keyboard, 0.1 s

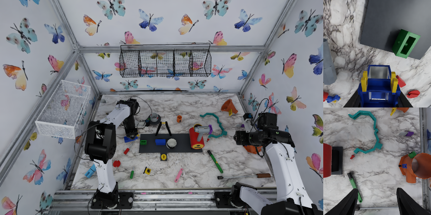R 405 690 362, 0 88 47, 100 1 0, 65. L -182 809 446, -2 99 -10, 32 -9 -94, 47. Camera 881, 0 77 63, 100 0 0

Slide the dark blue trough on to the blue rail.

R> x1 L> d16 r14 s1 i1 e3 x11
